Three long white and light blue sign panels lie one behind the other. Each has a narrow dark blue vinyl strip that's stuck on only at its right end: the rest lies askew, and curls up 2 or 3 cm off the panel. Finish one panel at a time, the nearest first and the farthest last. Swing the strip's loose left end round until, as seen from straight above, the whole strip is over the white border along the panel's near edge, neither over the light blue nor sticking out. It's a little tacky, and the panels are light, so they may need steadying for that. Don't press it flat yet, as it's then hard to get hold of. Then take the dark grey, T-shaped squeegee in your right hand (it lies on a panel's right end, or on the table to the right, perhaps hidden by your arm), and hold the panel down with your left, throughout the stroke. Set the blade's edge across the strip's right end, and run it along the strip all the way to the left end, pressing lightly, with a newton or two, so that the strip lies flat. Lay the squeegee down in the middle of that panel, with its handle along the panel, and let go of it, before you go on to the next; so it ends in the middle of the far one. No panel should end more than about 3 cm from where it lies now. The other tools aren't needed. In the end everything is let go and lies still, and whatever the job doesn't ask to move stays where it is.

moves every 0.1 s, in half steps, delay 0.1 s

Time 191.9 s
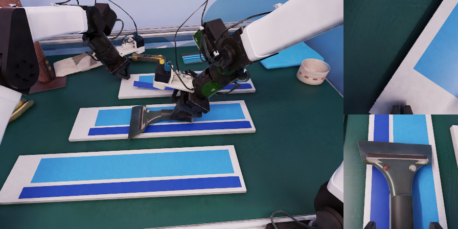C546 R493599352432573512502486599053 L456611406532591526558503419006

R473458512518488519500 L493504505503494508500
R473462512518488519500 L494504500500496506500
R474464512515490518500 L492504496500496506500
R479464512514490514500 L492504496498498505500
R479458512514492514500 L492504495498498505500
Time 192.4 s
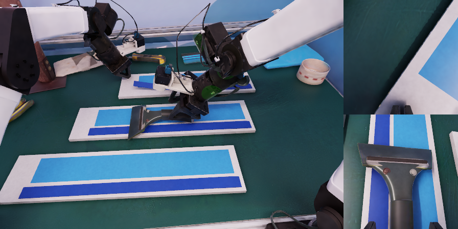C546 R492600352430570512500483599053 L456611407531590529559505420006

R480454514514492514500 L492504495
R480456514514492514500 L492504496
R481456511511492513500 L492504496
R483458513510494511500 L493502498
R485462512510496509500 L495502498
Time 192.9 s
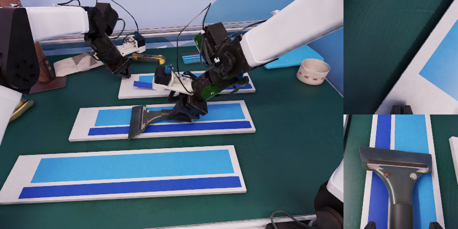C546 R491599352427568511498482598053 L456611407531591530559506420006

R488466513509498507500 L495504498
R493474511508500505500 L495502498
R498482507 L497502497
R500490504 L499502496
L500502496
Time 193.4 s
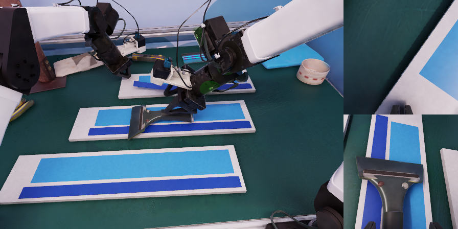C546 R489595353425564513498478597053 L456611407529591530560507420006

L501502497
L501502497
L501502497
L504502499
L504502499
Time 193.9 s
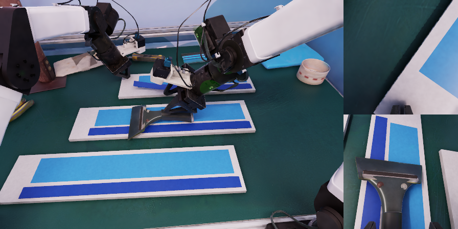C546 R489595353425564513498477597053 L456611407528591529560507420006

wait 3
R500516500 L498508494498500501500
R499528498 L494514489495500504500
R499552498 L493518486493500505500
R500580494 L491524482489500506500
R502594489492502495494 L491522482491500505500
